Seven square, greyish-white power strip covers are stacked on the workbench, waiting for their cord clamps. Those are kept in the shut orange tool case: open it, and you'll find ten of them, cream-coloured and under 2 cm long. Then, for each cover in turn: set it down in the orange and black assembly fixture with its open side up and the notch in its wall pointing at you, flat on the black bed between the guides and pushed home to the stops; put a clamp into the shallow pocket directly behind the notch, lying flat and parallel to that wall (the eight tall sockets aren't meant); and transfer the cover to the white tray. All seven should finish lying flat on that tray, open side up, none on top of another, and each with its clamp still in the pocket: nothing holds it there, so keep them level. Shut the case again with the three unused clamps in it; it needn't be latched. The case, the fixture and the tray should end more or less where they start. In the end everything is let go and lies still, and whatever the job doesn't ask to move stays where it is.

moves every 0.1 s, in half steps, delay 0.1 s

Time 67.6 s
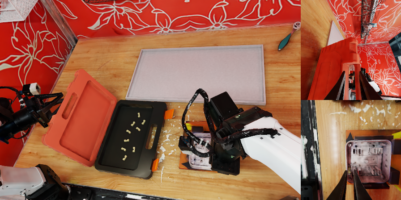C552 R502664310467594508521499598019 L398627359583513554518402495031

R477500488498500500506
R486500493
R493500497
hold
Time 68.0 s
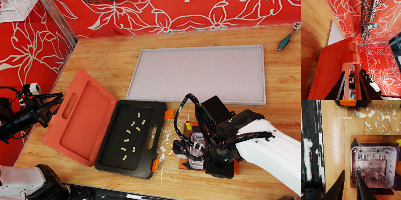C552 R499664308467594506519500598027 L398627359583513554518402495031

hold
hold
R487498505505496517500
R471496510511492535500
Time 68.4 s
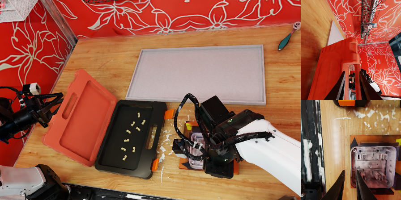C552 R499664308467594507520500598027 L398627359583513554518402495031

R473504505509492537500
R480510500508492531500
R487518494504494520500
R494524489500496510500
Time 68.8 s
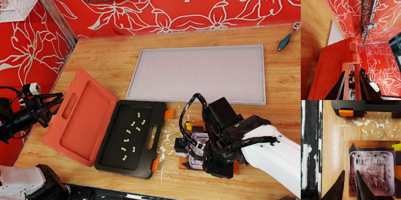C552 R496665310455589510520499598027 L398627359583513554518402495031

R496520491499496506500
R498514492497496505500
R498508492497496505500
R498508490497496505500
